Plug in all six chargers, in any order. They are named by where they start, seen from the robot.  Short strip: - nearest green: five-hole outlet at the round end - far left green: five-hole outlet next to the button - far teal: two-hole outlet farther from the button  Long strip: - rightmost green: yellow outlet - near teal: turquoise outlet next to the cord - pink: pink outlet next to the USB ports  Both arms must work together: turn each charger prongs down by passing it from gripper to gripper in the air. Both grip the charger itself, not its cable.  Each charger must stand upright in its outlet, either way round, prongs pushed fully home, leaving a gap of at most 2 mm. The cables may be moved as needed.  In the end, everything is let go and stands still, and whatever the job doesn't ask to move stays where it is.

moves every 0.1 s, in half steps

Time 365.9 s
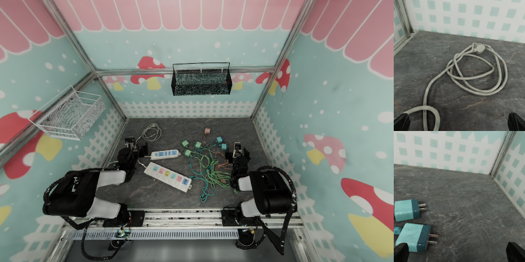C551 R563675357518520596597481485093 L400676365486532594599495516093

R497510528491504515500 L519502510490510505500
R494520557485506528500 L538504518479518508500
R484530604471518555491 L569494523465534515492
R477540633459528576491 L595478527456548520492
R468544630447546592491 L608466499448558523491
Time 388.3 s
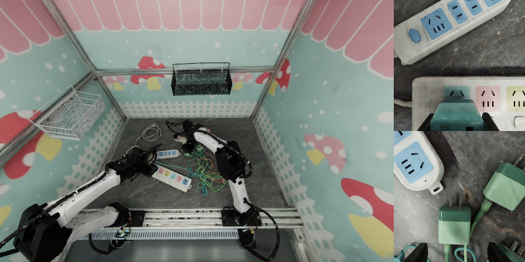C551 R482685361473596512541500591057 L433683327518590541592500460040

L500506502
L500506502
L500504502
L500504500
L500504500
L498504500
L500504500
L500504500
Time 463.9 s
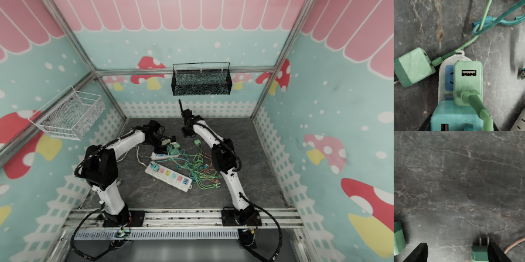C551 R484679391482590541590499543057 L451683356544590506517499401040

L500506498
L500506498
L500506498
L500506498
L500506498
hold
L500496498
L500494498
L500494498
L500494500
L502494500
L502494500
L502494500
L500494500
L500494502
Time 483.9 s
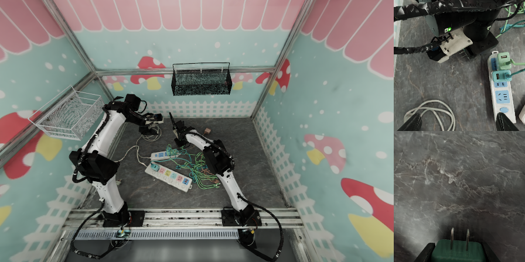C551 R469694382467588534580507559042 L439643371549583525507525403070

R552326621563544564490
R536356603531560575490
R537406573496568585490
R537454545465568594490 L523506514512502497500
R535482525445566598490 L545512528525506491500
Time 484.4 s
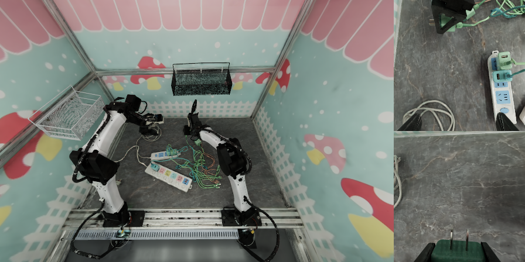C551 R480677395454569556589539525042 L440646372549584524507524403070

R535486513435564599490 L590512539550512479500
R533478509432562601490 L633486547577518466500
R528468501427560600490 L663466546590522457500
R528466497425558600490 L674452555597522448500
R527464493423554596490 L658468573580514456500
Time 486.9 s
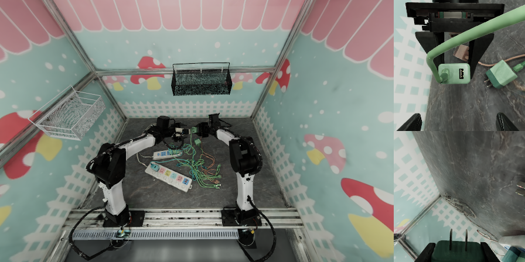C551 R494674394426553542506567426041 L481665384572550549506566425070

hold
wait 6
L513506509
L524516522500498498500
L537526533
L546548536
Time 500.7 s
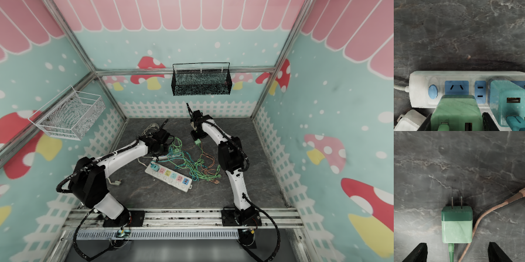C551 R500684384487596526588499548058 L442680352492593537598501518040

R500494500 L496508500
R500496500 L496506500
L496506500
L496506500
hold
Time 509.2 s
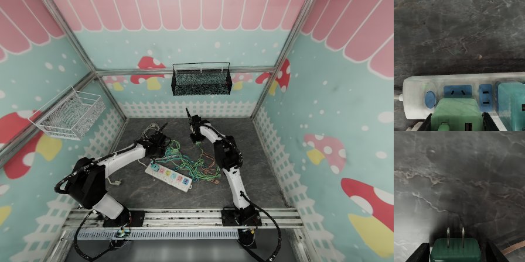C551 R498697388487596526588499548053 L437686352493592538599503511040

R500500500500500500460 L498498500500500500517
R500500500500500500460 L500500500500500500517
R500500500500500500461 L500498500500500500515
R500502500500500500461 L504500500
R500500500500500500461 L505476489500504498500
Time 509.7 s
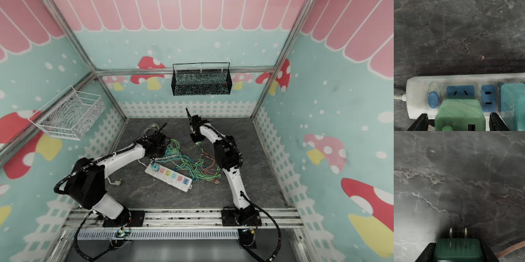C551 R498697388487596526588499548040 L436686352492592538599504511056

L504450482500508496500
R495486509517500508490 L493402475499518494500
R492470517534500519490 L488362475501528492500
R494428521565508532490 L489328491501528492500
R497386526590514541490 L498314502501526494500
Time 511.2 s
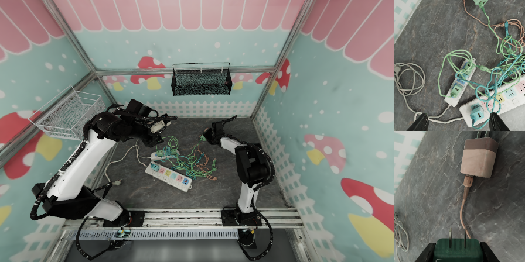C551 R514681387459567561558571461040 L456623343527584547554527420056

R513448465445548612490 L701522585544572482500
R512450457440544608490 L696542593542572474500
R504450459449534591490 L665562608547584463506
R498450464459526576490 L644570620554596453506
R490452475477514552490 L610582622565604445506
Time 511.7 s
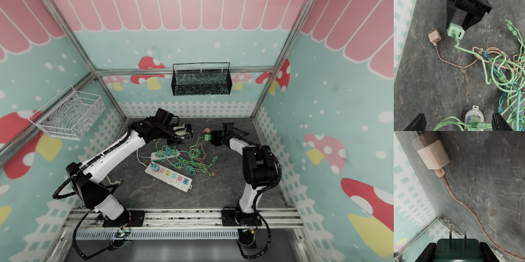C551 R519680382442561553502566425040 L480645357553575540517536408062

R486456481491506533490 L594580621579608440500
R487458489502500520490 L615566591571588447505
R489460493507498513490 L641546567562568454500
R491462495509498511490 L640512538549546463500
R491462495511496509490 L625492520537532468500
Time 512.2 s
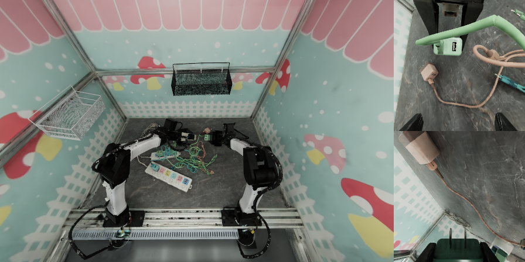C551 R518678380438559551493561421040 L493671372577557529492553416067

R494466499511496507490 L588464516530520473500
R496474504510498503490 L560448518526514475500
R498488504506500501490 L544446518520512478500
L537454512516512480500
L537460508514512483500
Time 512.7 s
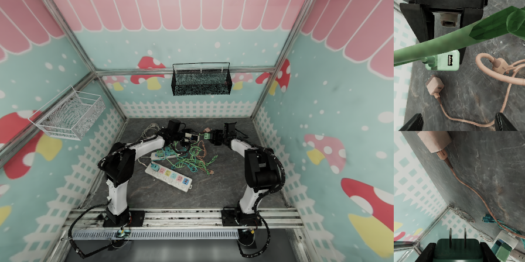C551 R517674380436555553492565424040 L498670373580551530492560420067

L535464507513512485500
L531470505511510487500
L522478502507508489500
L514488499503504494500
L506496499
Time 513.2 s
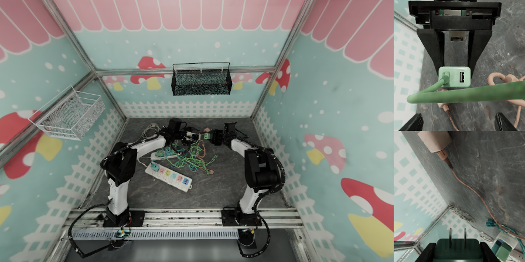C551 R517674380436555553492565424040 L502666374585545528492564424067

hold
hold
hold
hold
hold
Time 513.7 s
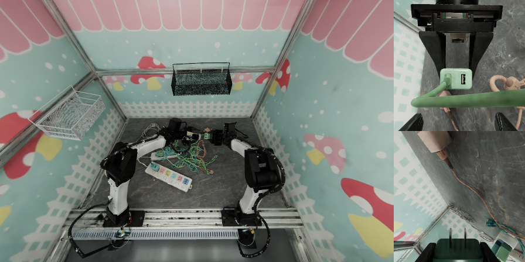C551 R517674380436555553492565424040 L503665374585544528492564424067

hold
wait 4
L513512509
L526520518
L540528522
L542526522
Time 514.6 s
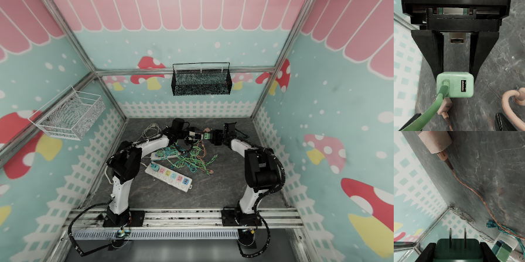C551 R518674380436555554492565424040 L507669376585544527492563423067

L530518517
L525508512
L521502510504494502500
L523500510504494502500
L521504508504496502500
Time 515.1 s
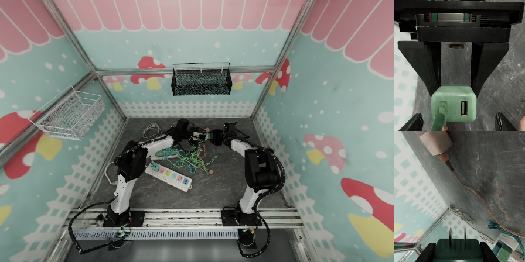C551 R518674380437555554492565424040 L513670377585544527491564424067

L517506508
L515506505
L518506502
L520504500
L518504500
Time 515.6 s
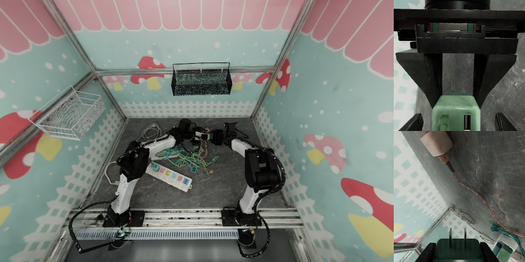C551 R518674380437555554492565424040 L516670377586543528492565424067

L510506501
L504508504
L500510504
L500510504
L500510504
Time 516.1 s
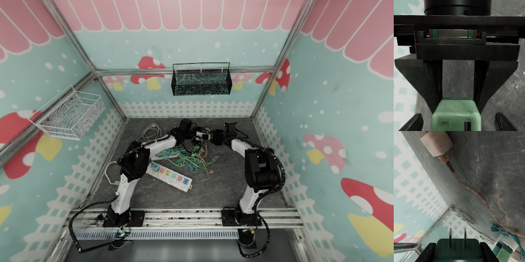C551 R518674380437555554492565424040 L517670377585544528492565424067

L502508502
L502504502
hold
hold
hold
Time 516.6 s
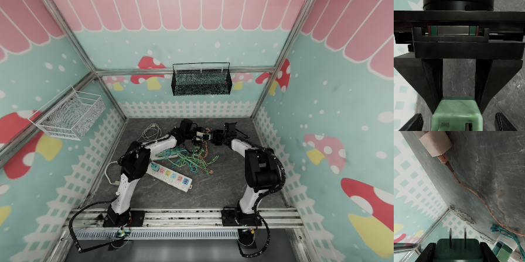C551 R518674380437555554492565424040 L517670378585544529492565424067

hold
L500504498498500500460
L500504498498500500460
L500502498498500500460
L500502498500500500461
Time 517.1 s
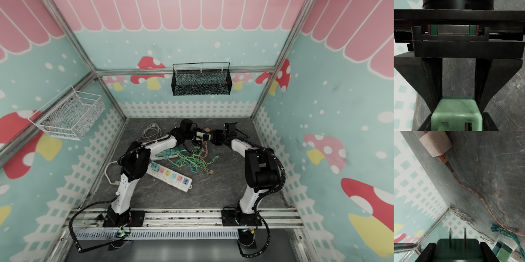C551 R519674380437555554492565424041 L517670378585544529492565424040

L500502498500500500461
L500502498500500500461
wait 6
R498500500500498500518
R498500500500498500518
R498500500500498500516
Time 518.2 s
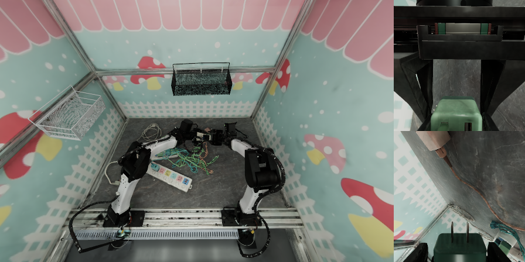C551 R517674379434554552492564424057 L518671377584545529492564424040

R507502505 L498496502
R513504509502506496500 L494490505
R513504509502506496500 L496490504
R513504509502506496500 L496490504
R513504509502506496500 L496492504
R528490497502504496500 L498492502
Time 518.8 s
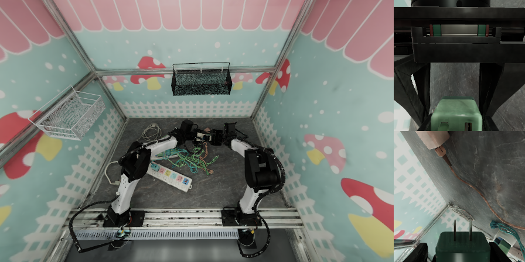C551 R517674379434554552493564424057 L518672377584545529492564424040

R541476484 L500492500
R567454463501500490500 L500492500
R587436445502498484500 L500494500
R570456475505484449500 L498486478486492503490
R541488508506472417500 L498476456477482508490
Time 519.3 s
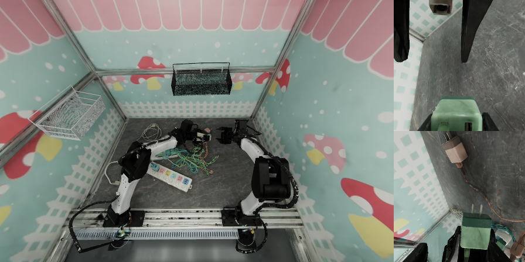C551 R531661378444559558501571430057 L518672376584546529493562422040

R509522531503464403500 L488458421461468516490
R500564522492464402500 L483426391456456520490
R507592509483468405500 L478408374456448520490
R515588509481468407500 L467414369456442520490
R515568511485466409500 L451448370456436522490
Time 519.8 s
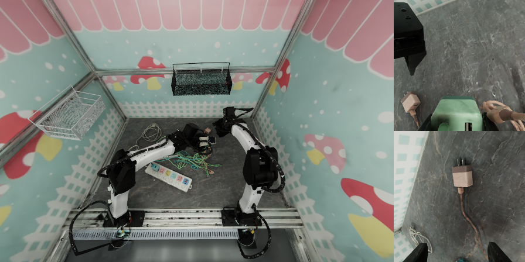C551 R529663387470580553553560440057 L517661354571562532506539408040

R511552511487464411500 L439478373454432525490
R511546505487464413500 L433494374458428524490
R510544501484464415500 L431490372464426522490
R514544495482468423500 L428482376472426517490
R515542492481472430500 L422472383479426512490
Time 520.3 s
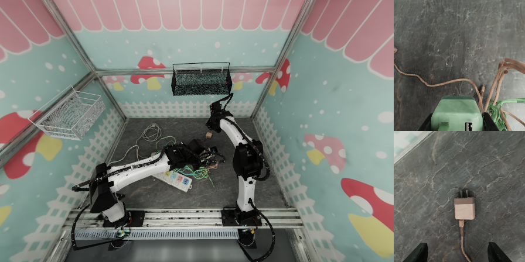C551 R526665393497586550586527457057 L510660326550579536536519409040

R519540488480476438500 L423472409489434509490
R517534488481480446500 L425474435495442507490
R517534486482488462500 L443480469501458506490
R516534482483494473500 L459484492502470504490
R516534482486498483500 L472484503504482502490
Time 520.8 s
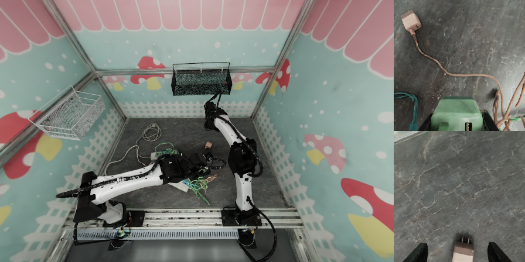C551 R527665393512587548594506467057 L502659315537583541557515419040

R513532485487500487500 L480482502506488501490
R511532487487500489500 L484480502506494501490
R509532487487502491500 L484480502506496501490
R507530489489502493500 L488480499506498499490
R503520492493502495500 L492482499
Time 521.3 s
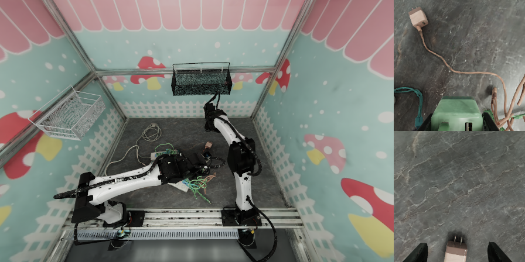C551 R529669392516588544594500467057 L500657315535583544560516422040

R500506496 L496490498
hold
L500506500
L502506500
L502506500
L502506500
L502504500
L502504500
L502504500
L502504500
L502504500
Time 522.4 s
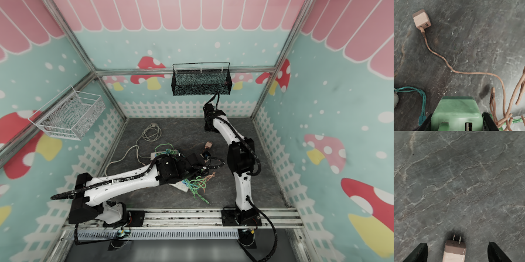C551 R528669391517589543594499467057 L500656315535582545560517422040

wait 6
L488494523507482505490
L475484549515464509490
L453468577527442511490
L437448599537428510490
L422428604547420509490
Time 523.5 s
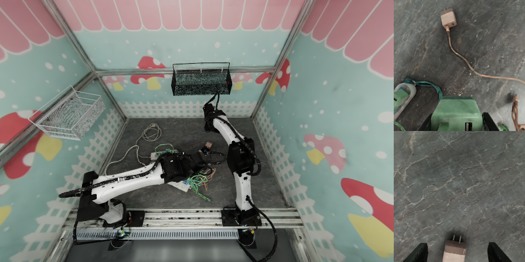C551 R528669391517589543594499467057 L496654323520578559574527439040

L412418605551418509490
L403410600557418508490
L399404592563420510490
L405404578561430510490
L414406565559438510490
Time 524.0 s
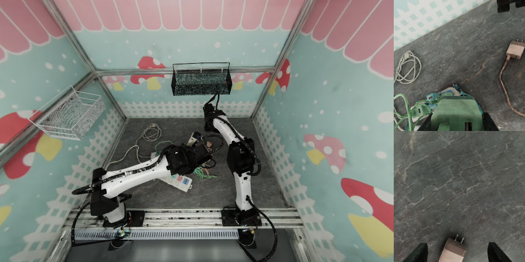C551 R528669391517589543594499467057 L485641339488557581590540485040

L432428543545456510490
L448448527531470509490
L461466516519480510490
L469472513515486509490
L473476513513488509490
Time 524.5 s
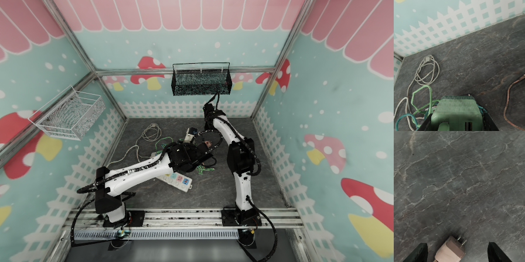C551 R528669391517589543594499467057 L480635342478547586591542500040

L475478510511490507490
L479480510511492507490
L485484508507494505490
L492490505504496504490
L496496502
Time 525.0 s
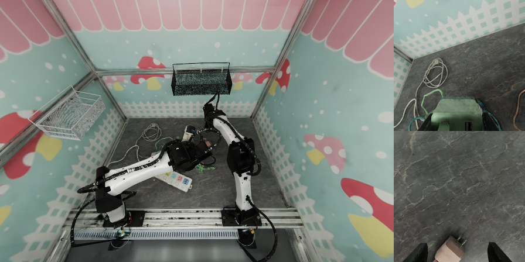C551 R528669391517589543594499467057 L478632343473542587589545506040

hold
hold
L502504500
L502504500
L502504500
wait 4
R491514491495516507500
R482528482489534513500
R473546467484556518500
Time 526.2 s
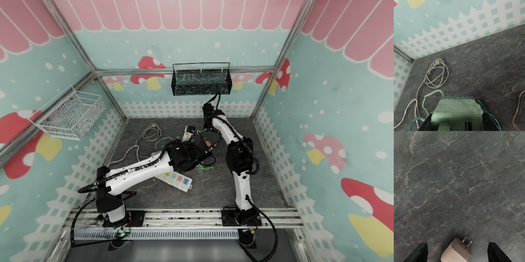C551 R527670392517589542591503458057 L478633343473542587589545506040

R467560447476574518500
R467566431473586515500
R474564422473594511500
R488552421476588504500
R499540424480580500500
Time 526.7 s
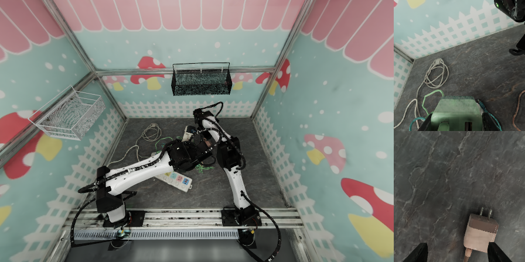C551 R517682385522595524562505422057 L477633343473542587589545506040

R510522441485556495500
R516510456487534493500
R519502468489518493500
R518502474491510493500
R518504474489506491500
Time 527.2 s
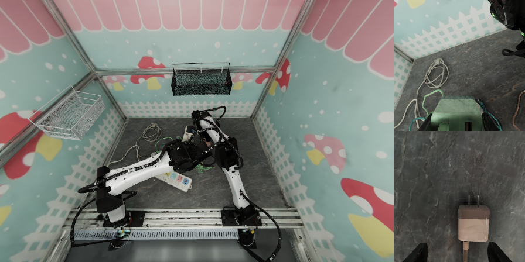C551 R517683381525595518546504411057 L478633343473542587589545506040

R518504474489504491500
R516504478491502493500
R511504485493500495500
R507504491
R505504493
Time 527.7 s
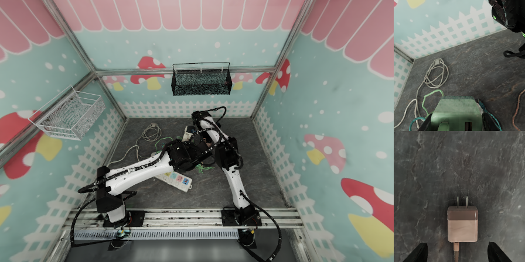C551 R519683379528595514545500411057 L478633343473542587589545506040

R504504496
R502504498
hold
hold
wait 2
R504500504502500502500
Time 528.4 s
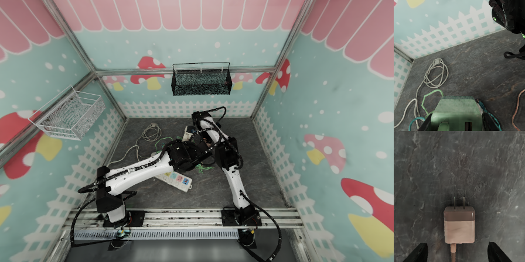C551 R519684378528595512545498411057 L478633343473542587589545506040

R511502507504502502500
R513506509506502501500
R510502515508500503500
R508498519511500505500
R508492523513500507500
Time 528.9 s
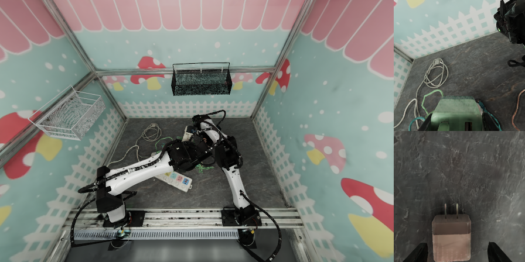C551 R521691377530595509545494411057 L478633343473542587589545506040

R506492522513500507500
R504490522513500507500
R502490524513498507500
R502490524513498507500
R502486520513498507500
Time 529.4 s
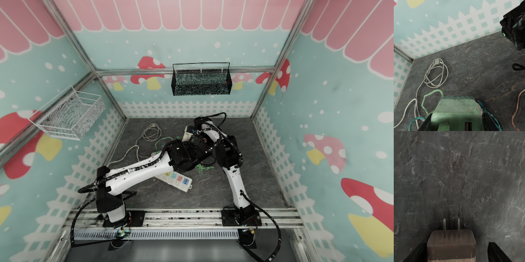C551 R523697378530595509545495411057 L478633343473542587589545506040

R502484520513500505500
R500480520513500507500
R500478522513500507500
R500480518511500505500
R497482514509498505500
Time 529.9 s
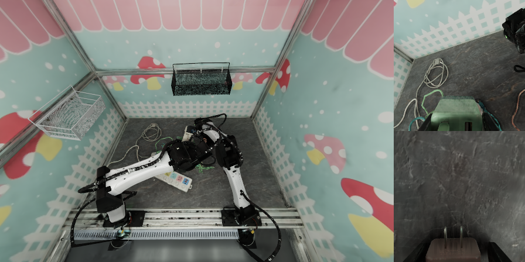C551 R523699379529595511545496411057 L478633343473542587589545506040

R497486512506498503500
R495488509504498504500
R495488509506498503500
R497488510506498503500
R497488510504498504500
R499488510504500504500
R497488510504500504500
R495488509504500504500
R495488509504500504500
R497490506
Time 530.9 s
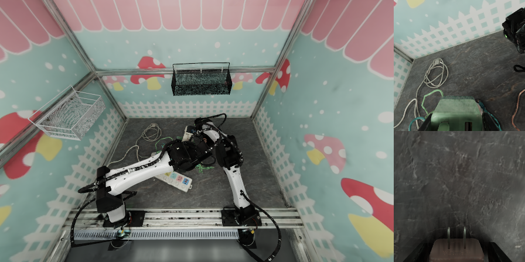C551 R523699379529595512545497411057 L478633343473542587589545506040

R497490506
R498490504
R498490504
R498490504
R496490502
R496492500
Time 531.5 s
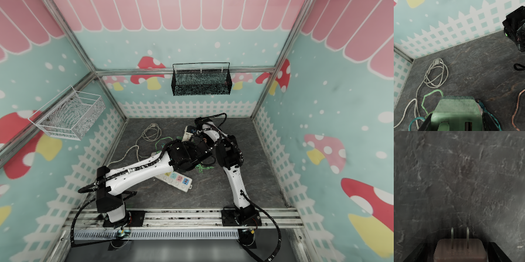C551 R523698380529595512545498411057 L478633343473542587589545506040

R498494498
R498494498
R500494498
R500494500
R500496498
hold
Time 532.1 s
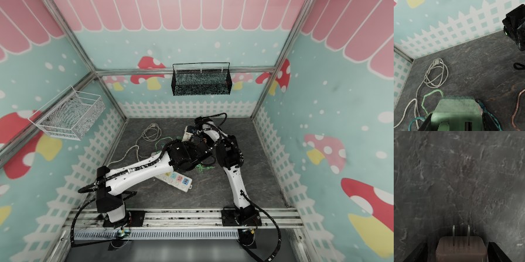C551 R523697380528595513545499411057 L478633343473542587589545506040

hold
hold
hold
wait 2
R502504498500500500460 L482494482500500498490
R500502498500500500460 L464490463500500496490
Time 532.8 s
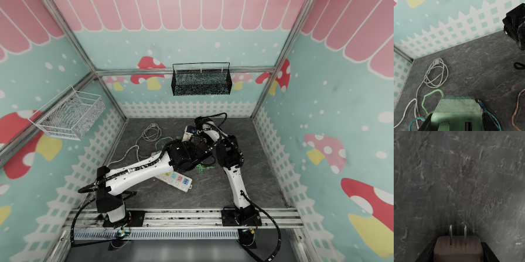C551 R523697380528595513545499411040 L477633343472542586589545506040

R500504498500500500461 L440486442499498494490
R500504500500500500461 L420476425499498490490
R502504500500500500461 L414472420499498486490
L410478422496498484490
L406492427490496483490
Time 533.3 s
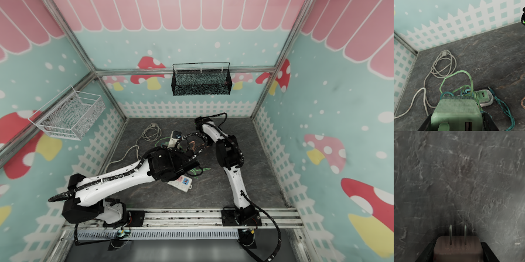C551 R523697380528595513545499411040 L463629331474545586592539507040

L406504427484496481490
L410514424473496472490
L412522422463496467490
L422534421454492458490
L432548420447490455490
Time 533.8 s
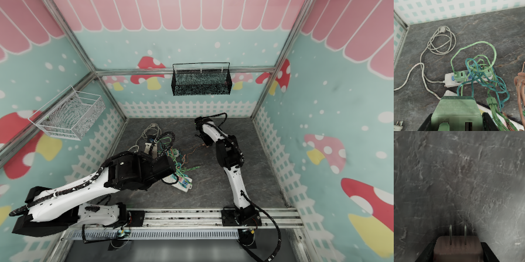C551 R523697380528595513545499411040 L448629319485563576598518505040

L453570434447480451490
L473586446447472451490
L494588462453468454490
L509580471460468458490
L514554479475478468490
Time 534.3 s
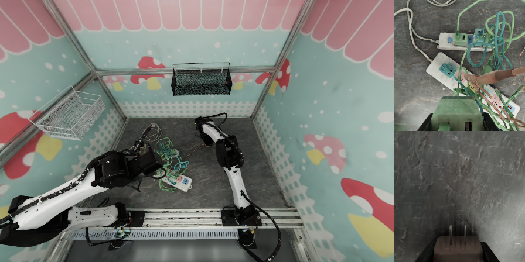C551 R523697380528595513545499411040 L442641312492583555598495521040

L513532485486488477490
L507516487493496487490
L501512492495498490490
L497510492495498494490
L497512492
